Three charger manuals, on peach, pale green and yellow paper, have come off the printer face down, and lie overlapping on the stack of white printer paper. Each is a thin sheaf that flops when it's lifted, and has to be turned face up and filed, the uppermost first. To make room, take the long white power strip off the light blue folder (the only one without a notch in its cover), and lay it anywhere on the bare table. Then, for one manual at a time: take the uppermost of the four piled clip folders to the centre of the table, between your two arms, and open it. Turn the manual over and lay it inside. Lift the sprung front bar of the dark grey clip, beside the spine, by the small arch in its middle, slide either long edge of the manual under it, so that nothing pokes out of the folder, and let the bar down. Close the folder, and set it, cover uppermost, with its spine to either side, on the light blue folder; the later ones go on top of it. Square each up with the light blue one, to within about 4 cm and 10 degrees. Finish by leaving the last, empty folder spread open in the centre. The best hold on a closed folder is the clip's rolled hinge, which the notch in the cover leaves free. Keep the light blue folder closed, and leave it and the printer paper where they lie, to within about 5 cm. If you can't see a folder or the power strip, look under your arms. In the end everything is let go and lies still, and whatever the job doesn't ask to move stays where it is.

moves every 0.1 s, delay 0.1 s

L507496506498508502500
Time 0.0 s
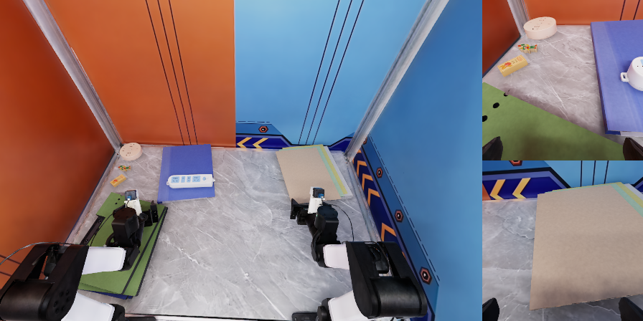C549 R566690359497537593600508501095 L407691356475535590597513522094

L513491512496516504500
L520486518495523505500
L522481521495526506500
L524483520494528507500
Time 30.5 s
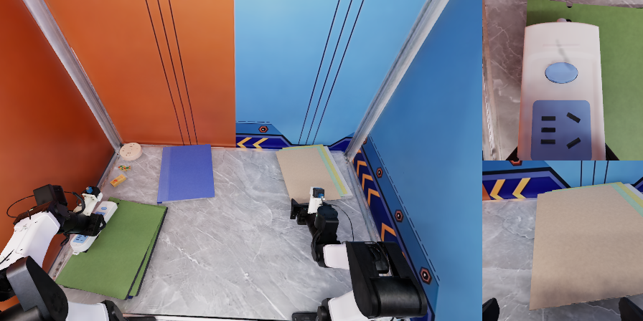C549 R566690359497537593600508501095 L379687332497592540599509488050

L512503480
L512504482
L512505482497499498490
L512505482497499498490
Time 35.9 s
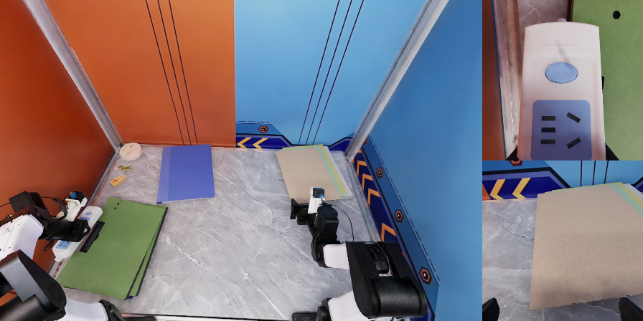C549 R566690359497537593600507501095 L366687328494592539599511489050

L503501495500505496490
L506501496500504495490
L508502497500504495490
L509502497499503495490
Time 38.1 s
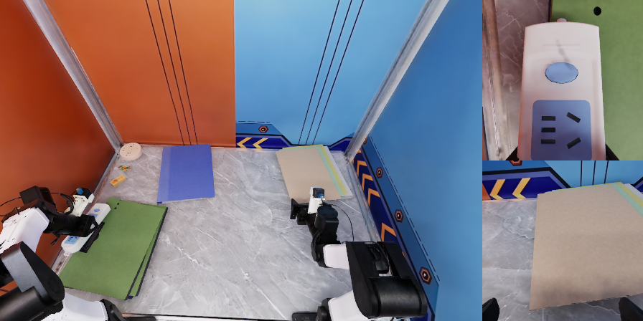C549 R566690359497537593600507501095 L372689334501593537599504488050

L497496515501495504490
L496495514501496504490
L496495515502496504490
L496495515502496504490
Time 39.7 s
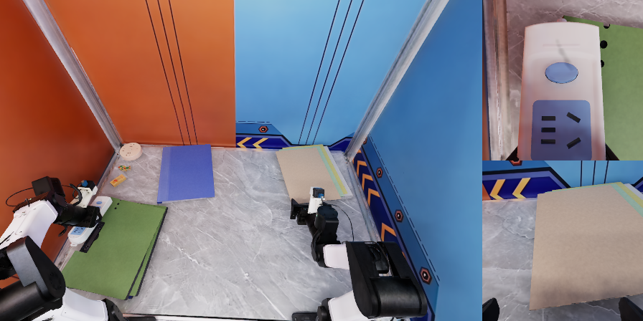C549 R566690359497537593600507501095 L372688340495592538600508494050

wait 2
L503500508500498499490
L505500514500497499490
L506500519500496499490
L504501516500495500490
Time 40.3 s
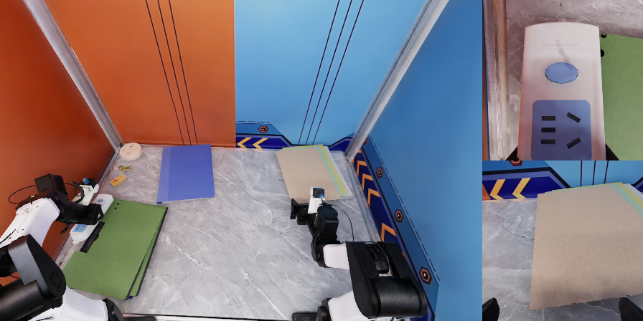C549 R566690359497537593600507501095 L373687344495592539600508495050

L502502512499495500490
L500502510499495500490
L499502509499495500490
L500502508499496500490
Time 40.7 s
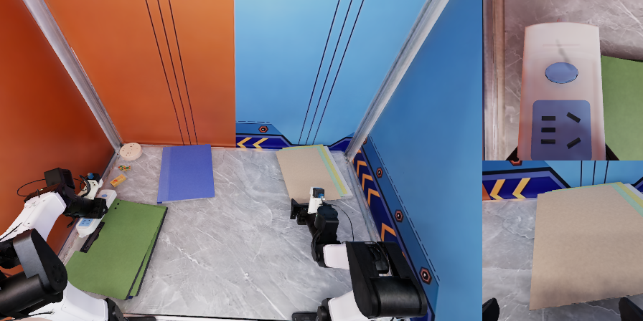C549 R566690359497537593600507501095 L374687348493592539600508498050

L500502507499496500490
L500502507500497500490
L500502505
L499502502
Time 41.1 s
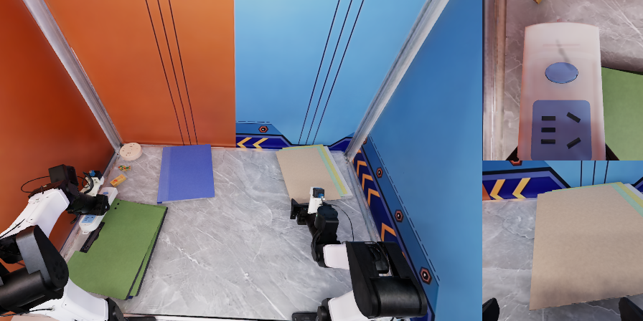C549 R566690359497537593600507501095 L375687350493592538600508501050

L498502501
L498502501
L498502501
L498502501
L498501501
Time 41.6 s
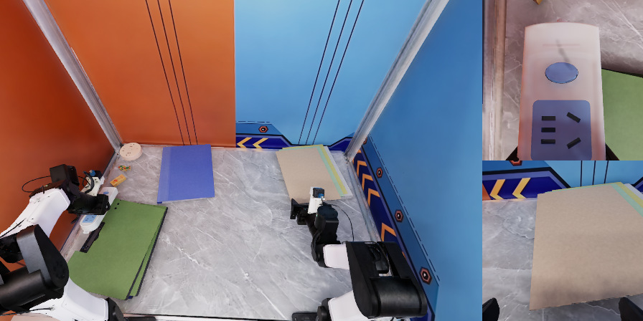C549 R566690359497537593600507501095 L375688350492592538600508502050

hold
hold
hold
hold
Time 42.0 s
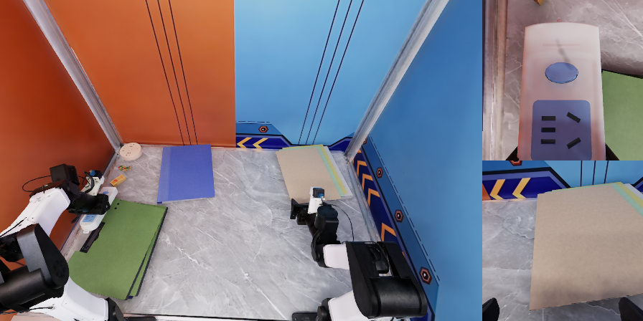C549 R566690359497537593600507501095 L375688350492592538600508502050

hold
L504499514503499499490
L509497528506499498490
L513495541509499497490
L511495532508499498490
L511495533509498497490
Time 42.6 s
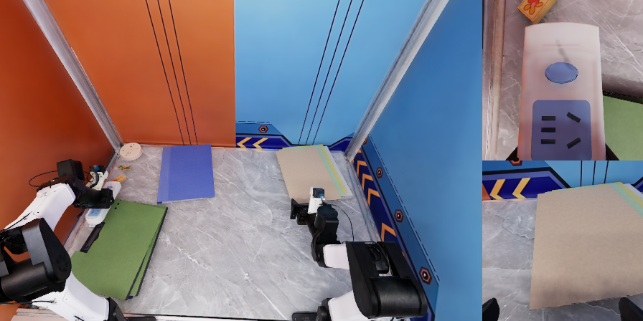C549 R566690359497537593600507501095 L378687359493590543600507503050

L512495536509498497490
L514494545510498496490
L513495536509500497490
L513495536509499497490
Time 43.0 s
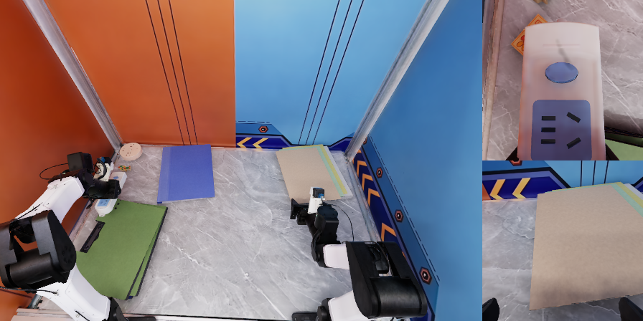C549 R566690359497537593600507501095 L381687370494587549600505505050

L512496537508498497490
L512496543509498497490
L515498546509499498490
L515500545508499499490
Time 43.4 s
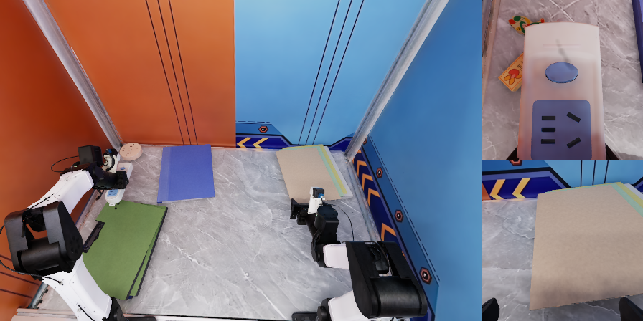C549 R566690359497537593600507501095 L385687381495584554600502506050

L511499539506498499490
L510500540506498500490
L509502540505497500490
L509503539505497501490
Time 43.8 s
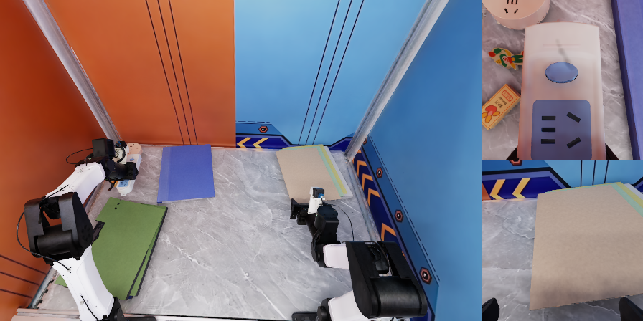C549 R566690359497537593600507501095 L390688394496581558600500507050

L509510535504497501490
L508517529504498501490
L503524519503498501490
L500527512503498501490
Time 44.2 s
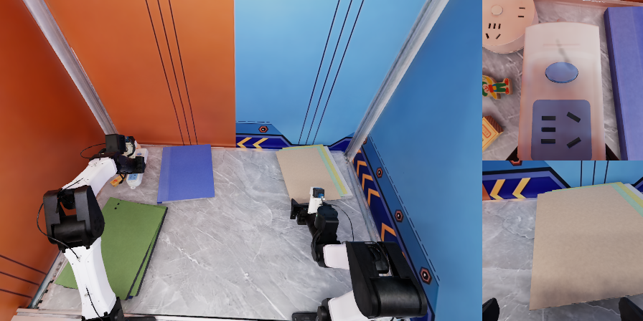C549 R566690359497537593600507501095 L393694403495580560600500508050

L498520507503499501490
L499519503
L499520502
L500523501
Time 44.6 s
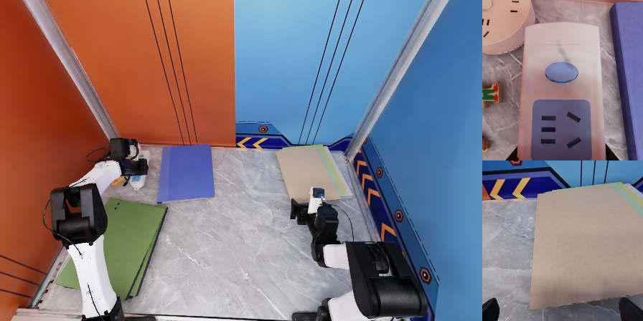C549 R566690359497537593600507501095 L393698404494579561600500509050

L500523500
L500519499
L500516499
L500514499
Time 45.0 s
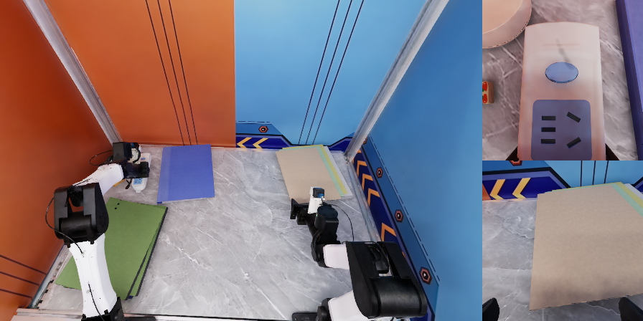C549 R566690359497537593600507501095 L393703405494579561600500509050

L500514499
L500517498
L500518497
L500516497
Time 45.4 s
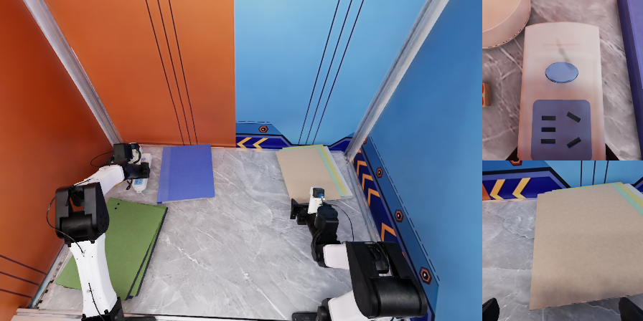C549 R566690359497537593600507501095 L393704405494578562600500509050

L500513497
L500510497
L500509497
L500509497
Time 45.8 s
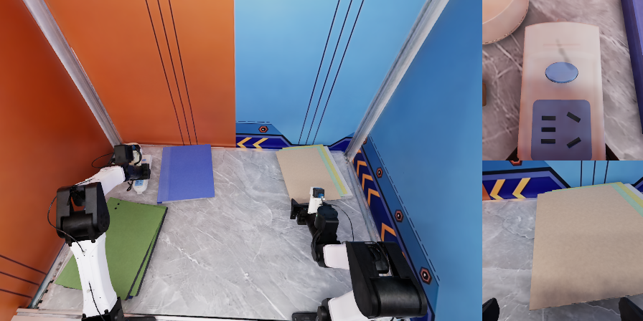C549 R566690359497537593600507501095 L393706405494578562600500509050

L500507497
L500504499
hold
hold
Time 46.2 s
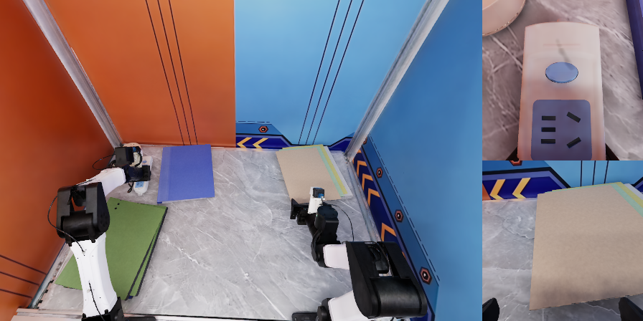C549 R566690359497537593600507501095 L393708404494578562600501509050

hold
hold
hold
L500501499499500500533
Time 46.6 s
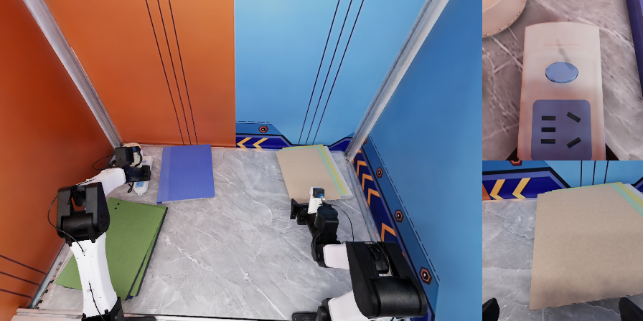C549 R566690359497537593600507501095 L393708404494578562600501509050

L500500500499500500533
L500500500499500500527
hold
hold
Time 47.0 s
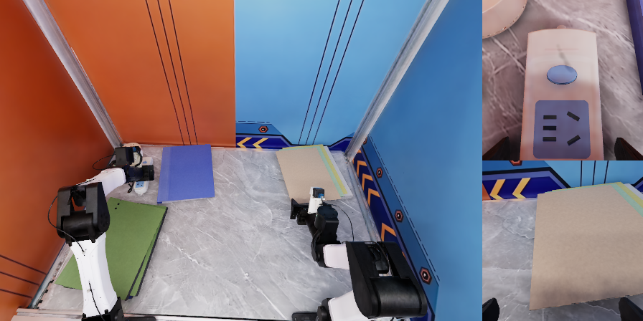C549 R566690359497537593600507501095 L393708405494578562600501509081

hold
hold
L501487497
L501473494
L501459493
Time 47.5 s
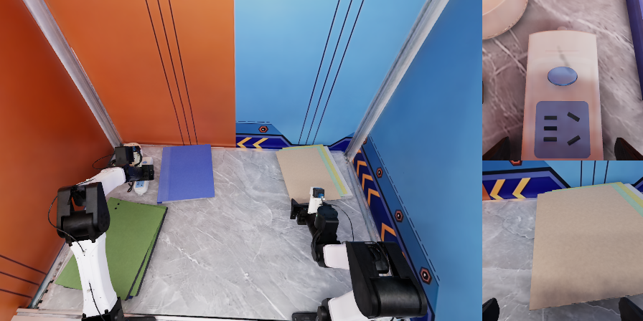C549 R566690359497537593600507501095 L393707404494579561600501509081

L501446493
L501433494503500500500
L500427494504500500500
L501430492504500500500
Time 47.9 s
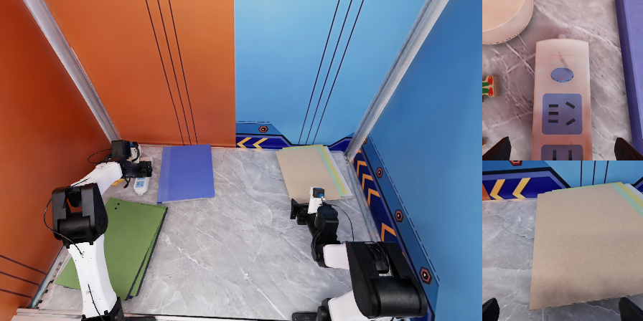C549 R566690359497537593600507501095 L393695403494580560600501509081

L501436489
L498447470499501500500
L493453453497502500500
L489466433494504501484
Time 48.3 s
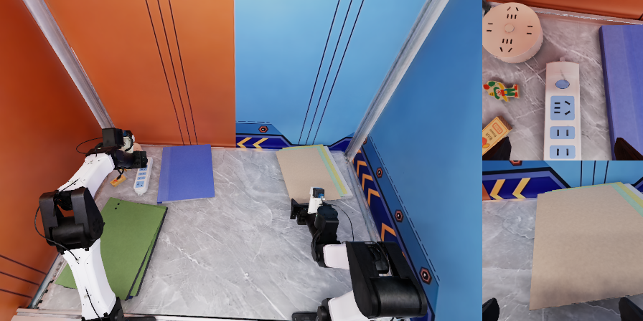C549 R566690359497537593600507501095 L393680399494579561600501509081

L483478421492505502484
L482491416490507502478
L485499416489509501486
L487501417489511501480
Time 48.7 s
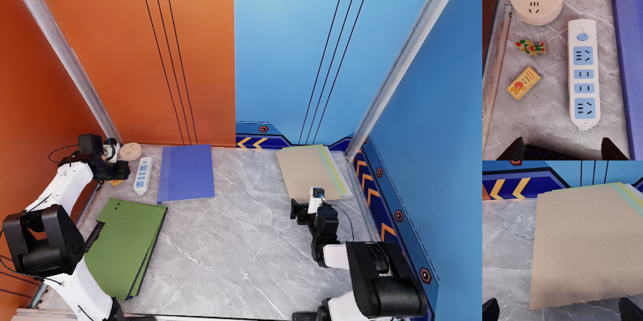C549 R566690359497537593600507501095 L385676375492584553600505507053

L489500417490512501487
L490500418490512501480
L492501418490512501486
L494510423492511500486
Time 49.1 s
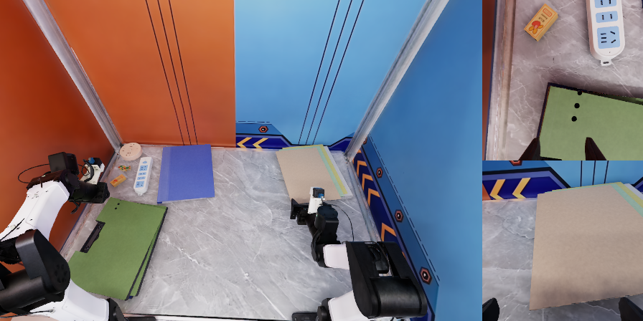C549 R566690359497537593600507501095 L377676351493589544600508500028

L496519427493511500493
L498531435495509499500
L499537443498508498500
L502525466501507499500
